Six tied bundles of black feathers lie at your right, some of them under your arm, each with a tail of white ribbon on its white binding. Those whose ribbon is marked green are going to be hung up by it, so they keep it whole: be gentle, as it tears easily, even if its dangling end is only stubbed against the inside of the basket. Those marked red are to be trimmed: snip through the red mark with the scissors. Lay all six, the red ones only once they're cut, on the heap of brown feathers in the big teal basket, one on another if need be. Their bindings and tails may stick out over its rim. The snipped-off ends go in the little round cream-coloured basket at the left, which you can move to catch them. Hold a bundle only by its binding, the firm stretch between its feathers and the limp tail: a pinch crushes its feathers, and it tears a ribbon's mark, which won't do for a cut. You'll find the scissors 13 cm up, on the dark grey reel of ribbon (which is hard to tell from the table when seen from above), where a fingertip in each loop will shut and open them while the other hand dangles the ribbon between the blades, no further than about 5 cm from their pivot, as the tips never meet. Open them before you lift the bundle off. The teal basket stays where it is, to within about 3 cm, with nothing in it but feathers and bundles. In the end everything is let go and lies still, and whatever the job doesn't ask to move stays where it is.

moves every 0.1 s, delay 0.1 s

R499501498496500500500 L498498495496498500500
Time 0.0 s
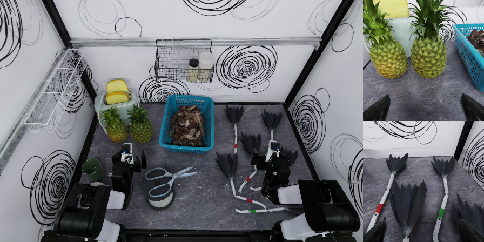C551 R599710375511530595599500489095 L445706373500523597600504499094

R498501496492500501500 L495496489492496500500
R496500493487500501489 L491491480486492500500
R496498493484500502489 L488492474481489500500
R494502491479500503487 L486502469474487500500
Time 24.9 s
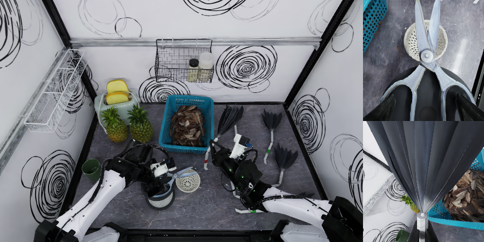C551 R527670359451496587554577534010 L482700334550585517533500405087

R473520489498507497491 L499500501500500500507
R474513493499507498491
R481505497501506500491
R485502498501505500491
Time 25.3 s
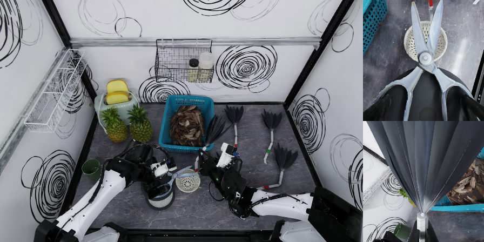C551 R517676355453500588557576531010 L482700335550585517533500406093

R487503499501505500491
R486505498500504499491
R487507498500503498491
R490508498500503497491
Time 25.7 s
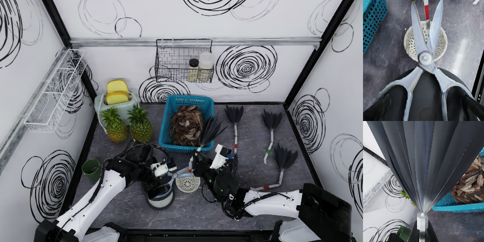C551 R513675354455498589556577530010 L482700335550585517533500406093

R494508499500502497491
R494508499500502497491
R493508499500502497491
R490508498
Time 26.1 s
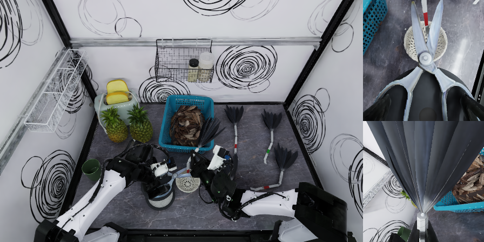C551 R511675353456498590557577530010 L482700335550585517533500406093

R489508497499501497491
R493508498
R496508499499501497491
R498510500499501497491
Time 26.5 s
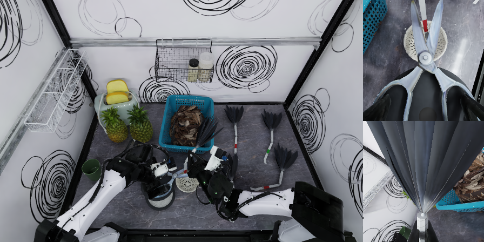C551 R509674353456497590556577530010 L482700335550585517533500405093

R497511500499501496491
R497511500499501496491
R497511500499501497491
R498509500499500497491
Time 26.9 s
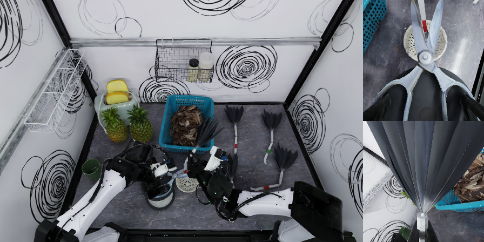C551 R509676353456498590558576529010 L482700335550585517533500405093

R499504500
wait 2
R501499500
R502498500
R502498501 L501500499500500500460
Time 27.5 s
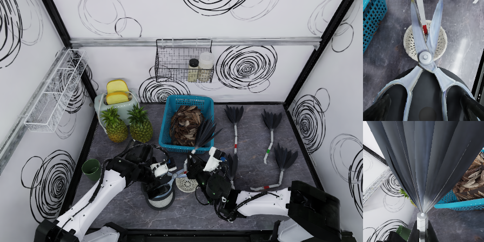C551 R508677353456499590559576529010 L482700335550585517533500405093

R502498500 L501500499500500500460
R502497500 L501499502501499500460
R502496500 L501498503502499500465
R502496500 L500499503502499500475
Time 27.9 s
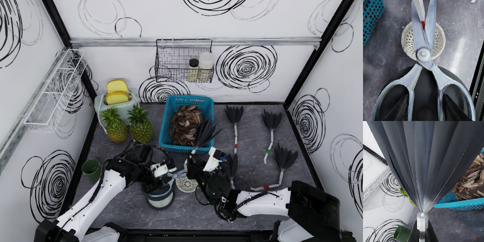C551 R508677353456500590559575529010 L482700334550585515532498405041

R502496500 L500499503502499500482
R501495500 L500499503502499500482
R501496500 L500499504502499500482
R501498501 L500499503502499500540
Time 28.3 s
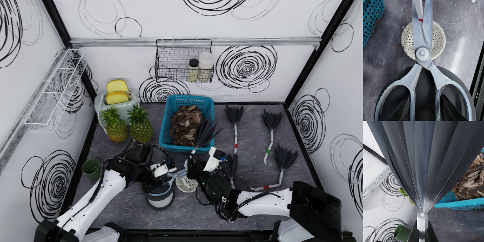C551 R508677353456500590559575529010 L482700334550585515532498405037

L500499503502499500540
L500499502502499500540
L500500501501500500518
L499502500500500501511
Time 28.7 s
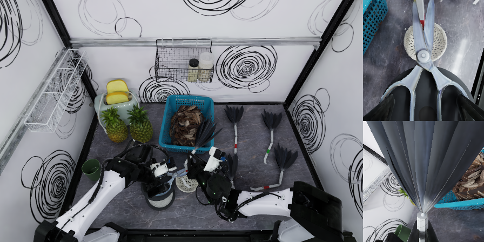C551 R508677352456500590559575529010 L482699335550585519533501406091

L499503498
L499503497
L499503497
L499503497
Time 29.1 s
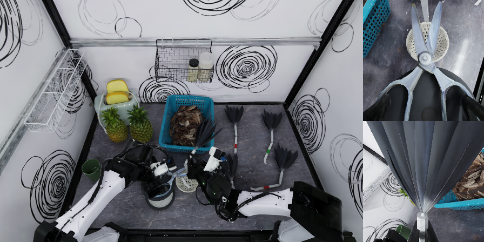C551 R508677352456500590559575529010 L482699335550584519533501406093

L499503497498500500460
L499503497498500500460
L500502498498500500460
L500501499499500500466
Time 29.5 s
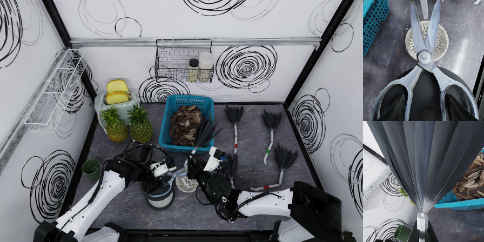C551 R508677352456500590559575529010 L482700335550585518533500406044

L500501499499500500475
L500500501500500500487
L500500501500500500487
L500500500500500500487
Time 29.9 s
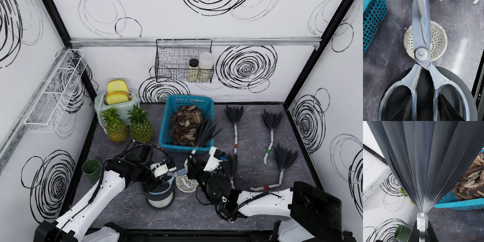C551 R508677352456500590559575529010 L482700334550585517533500406033

L500500500500500500540
L500501500500500500540
L500500501500500500540
L500500500500500500522
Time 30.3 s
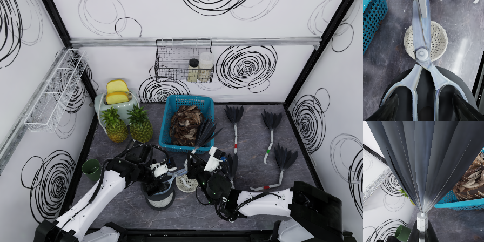C551 R508676352456500590559575529010 L482700335550585518533501406078

L500500497499500500515
L499501495
L500501495
L500501495
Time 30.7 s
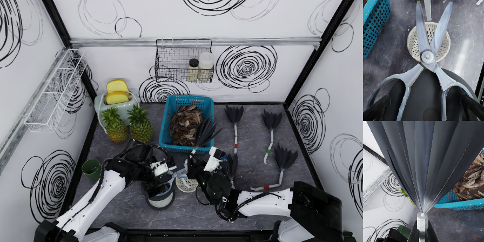C551 R508676352456500590559576529010 L482700336550584519534502406093

L500501495
L500501496
L500501496
L500501496
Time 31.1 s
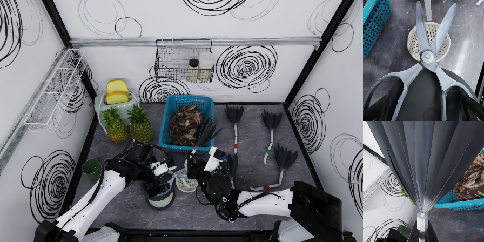C551 R508676352456500590559576529010 L482700336550584519534501406093

L500501497
L500501497
L500500497
L500501497
L500500498
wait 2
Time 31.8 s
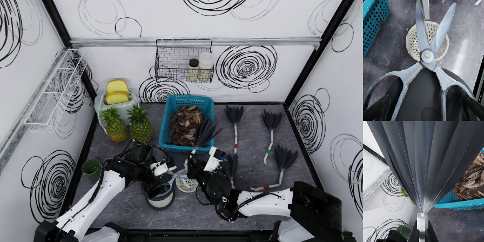C551 R508676352456500590559576529010 L482700335550585518534500406093

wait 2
R501496504499500499491
R502491509498500497491
R501486522495500494491
R500481531492499492491
R496489537490498488491
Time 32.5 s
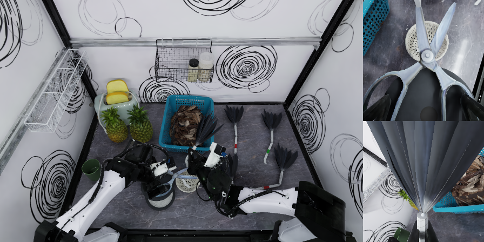C551 R510671359458502591560575527010 L482700335550585518534500406093

R493504538487496485491
R490519537484495482491
R487530537483495480491
R485541536482495479491
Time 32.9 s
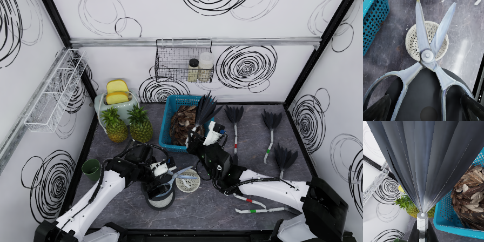C551 R509665372459511590566572521010 L482700335550585518534500406093

R486545534482495480491
R487547532482495480491
R489546530483496481491
R489545529484496481491
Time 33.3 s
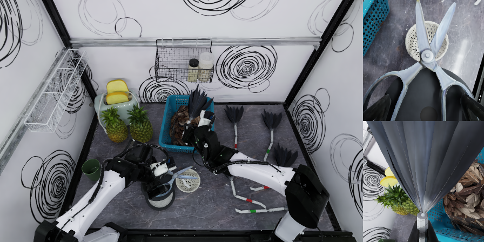C551 R505673384459530586575565513010 L482700335550585518534500406093

R489546528485496481491
R490546529485496481491
R492547528485496481491
R493547528485496481491
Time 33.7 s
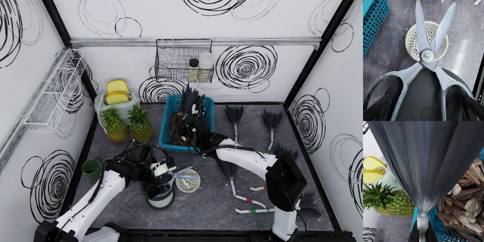C551 R500683397463547580584554506010 L482700335550585518534500406093

R494547527485497482491
R495548527484497481491
R496549526484497481491
R501550529486497483491
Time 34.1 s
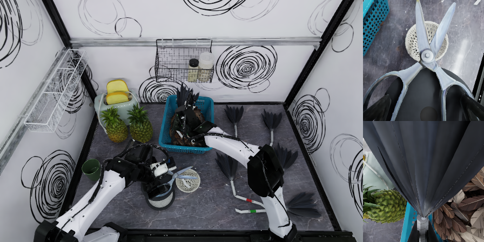C551 R495692406469562572590543502010 L482700335550585518534500406093

R507547528489498485491
R511538522492499489491
R513535516494500492491
R508534506494499493491
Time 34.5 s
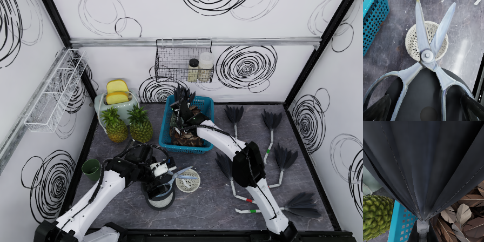C551 R496700415474568568593536499010 L482700335550585518534500406093

R503534505496498494491
R499535503496497495491
R501535502496498495491
R500530501496498495491
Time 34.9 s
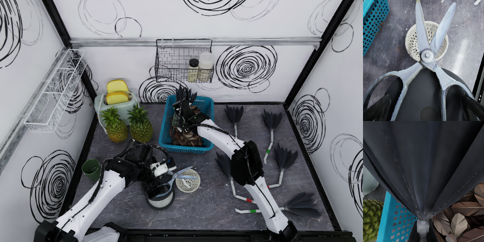C551 R497706417475570567594534499010 L482700335550585518534500406093

R500526502497498496491
R500524503498499497491
R500523503498499497491
R500524505498499497491
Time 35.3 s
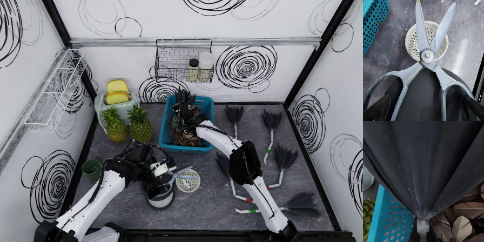C551 R497708417475571566594533499010 L482700335550585518534500406093

R501524505498499497491
R501521504498499497519
R502517502498499498519
R502517502498499498515
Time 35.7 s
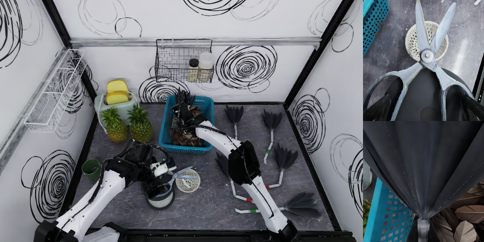C551 R497710418475571566594533499027 L482700335550585518534500406093

R502517502498499497500
R502517501498499497500
R501515501498499497500
R501510500
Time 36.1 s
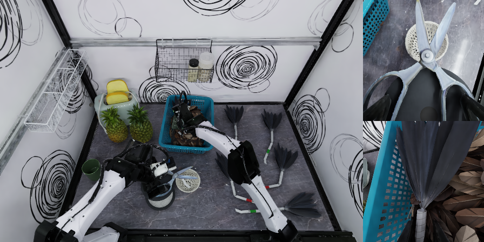C551 R497714419476572565595532500027 L482700335550585518534500406093

R501503500
R501498499
hold
hold
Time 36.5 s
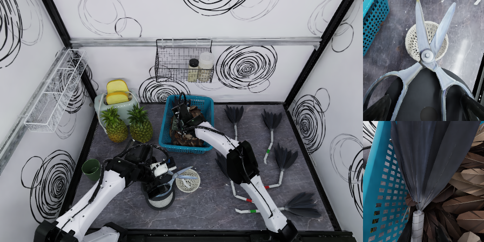C551 R497715419476573564595531500027 L482700335550585518534500406093

hold
hold
hold
hold
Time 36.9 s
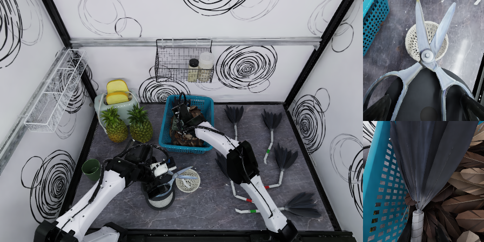C551 R497715419476573564595531500027 L482700335550585518534500406093

R500492500501500501500
R500485500502500502500
R501467498505500504500
R502448497508500506500
R509443487507499504500
R514440480506499504500
R520452472504498502500
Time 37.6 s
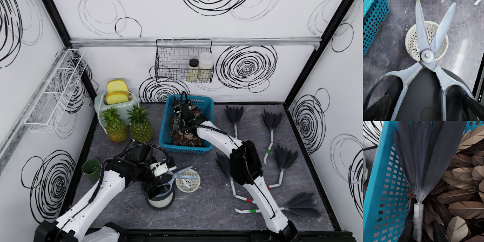C551 R500707415476573564595531501027 L482700335550585518534500406093

R522467468502498500500
R523480465499498498500
R523486465498498498500
R523487464498498498500
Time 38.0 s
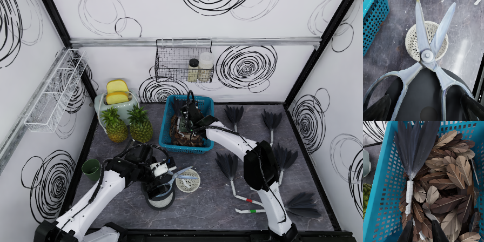C551 R508702404478575562596528501027 L482700335550585518534500406093

R524486463498498498500
R524484462498498497500
R525485462498498497500
R527488460497498496500
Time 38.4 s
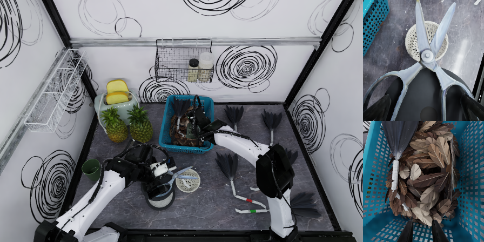C551 R517700393480579558597524501027 L482700335550585518534500406093

R528492458496497496500
R527494458495497495500
R527494457495497495500
R526495457495497495500
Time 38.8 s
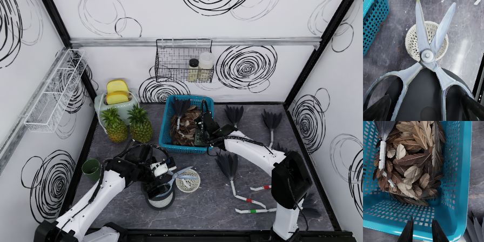C551 R525699382483583554598519501027 L482700335550585518534500406093

R527496455495497495500
R527498454495497495500
R527499454494497495500
R527502455494497494500
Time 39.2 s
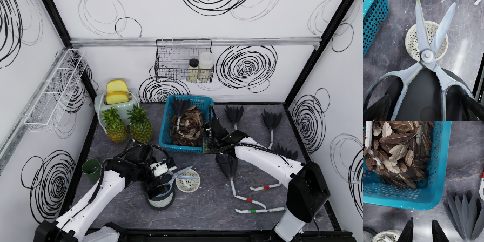C551 R534698370486586549599515502027 L482700335550585518534500406093

R527504455494497494500
R528509454494497494500
R529511455494497494500
R528514456495497495500
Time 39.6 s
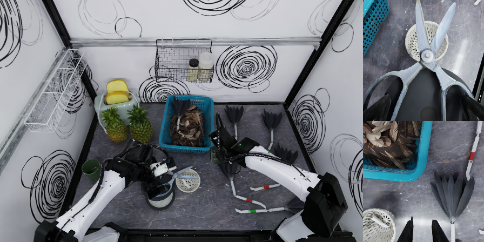C551 R542699357490589544599510503027 L482700335550585518534500406093

R527516458495497495500
R526519458495497495507
R526520460495498496507
R526521461496498496506
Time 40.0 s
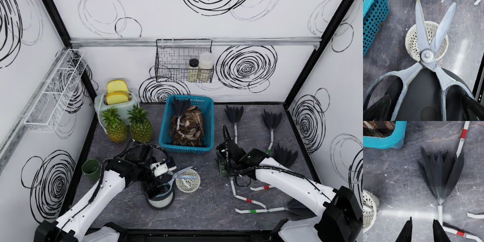C551 R550704345493592539600505505033 L482700335550585518534500406093

R524520463496498496500
R518515472497498497500
R515513476498499497500
R514512479498499497500
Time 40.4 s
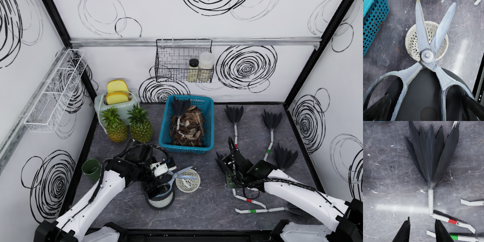C551 R555708338495593536600503507035 L482700335550585518534500406093

R514513479498499497500
R514511481498500498500
R513510483
R510508487
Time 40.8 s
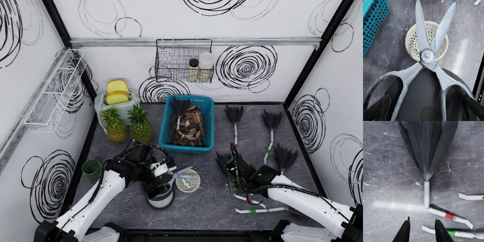C551 R558711333496594535600502508035 L482700335550585518534500406093

R509507488499500498500
R508508488
R509509486498500498500
R511509486498501498500
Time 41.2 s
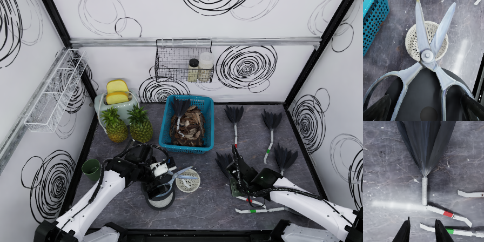C551 R559712331496594534600501509035 L482700335550585518534500406093

R510508487498501498500
R508507489
R507506491
R506506492
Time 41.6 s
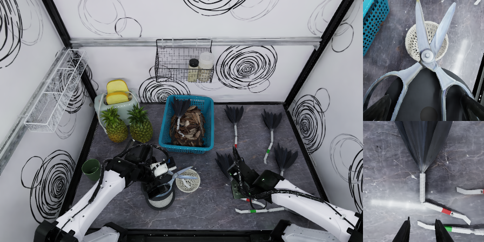C551 R560712329496594534600501510035 L482700335550585518534500406093

R506506492
R505504494
R503502497
hold
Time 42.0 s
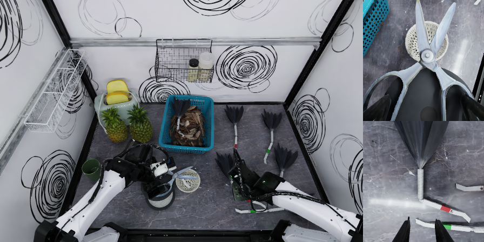C551 R561714328497595532600500509035 L482700335550585518534500406093

hold
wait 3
R500503504
R499507507
R498516514501501499500
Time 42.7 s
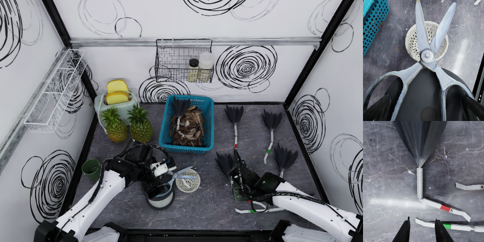C551 R562714327497595532600500508035 L482700335550585518534500406093

R496524521
R495529524
R494527525
R492519522503499502500
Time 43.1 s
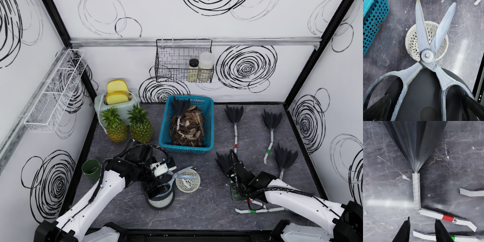C551 R562723331501595530600497506035 L482700335550585518533500406093

R491515520504499503500
R492513517503498503500
R494513514502498502500
R495512512
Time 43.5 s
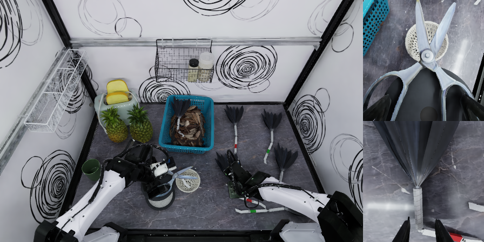C551 R561728335500595532600498505035 L482700335550585518533500406093

R495511510
R496508508
R497508507
R497509507
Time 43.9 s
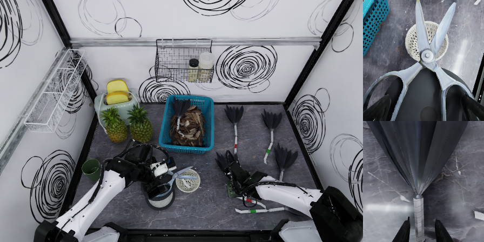C551 R560730336500594533600499506035 L482700335550585518534500406093

R497511506
R498510505
R498507505
R497504505
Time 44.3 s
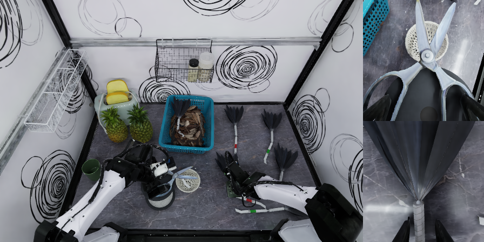C551 R560732337500594533600498506035 L482700335550585518533500406093

R497503504
R498503503
R498503502
R498502502
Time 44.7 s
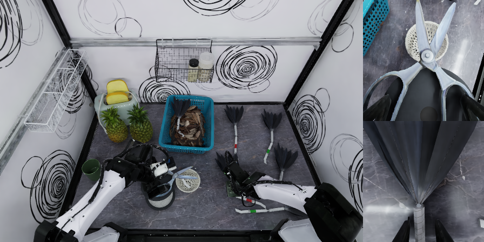C551 R560733338499594533600499506035 L482700335550585518533500406093

R498501501
hold
hold
hold
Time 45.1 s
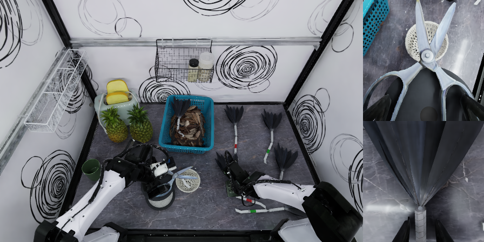C551 R560733338498595533600499507035 L482700335550585518534500406093

hold
hold
R500500500500500500464
R500500500500500500464
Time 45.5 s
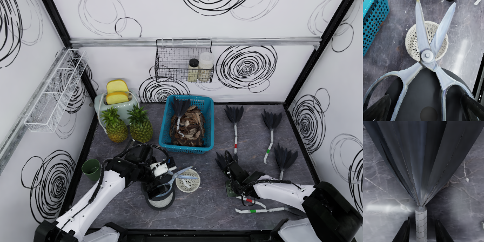C551 R560733338498595533600499507025 L482700335550585518534500406093

R500500500500500500485
R500500500500500500491
R500500500500500500491
R500500500500500500491
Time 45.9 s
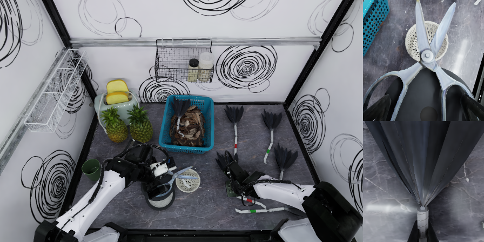C551 R560733338498595532600499507010 L482700335550585518533500406093

R500497506
R501493512
R501484523
R500476531
R498463530505500504491
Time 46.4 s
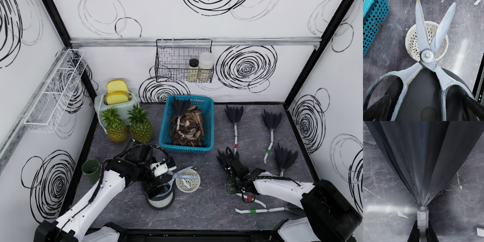C551 R561730344498594533600500505010 L482700335550585518533500406093

R499455524508501508491
R499445510511502512491
R498434504515503516491
R491430501518504518491
